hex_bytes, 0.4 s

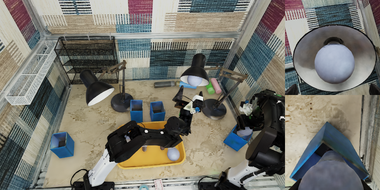R 520 735 407, 3 100 3, 100 -3 -4, 64. L 221 547 492, 27 -46 84, 95 24 -17, 86. Camera 886, 0 76 65, 100 0 0

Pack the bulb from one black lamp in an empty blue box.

7FE8057FD8057FA7FC6A9800800800800800800123
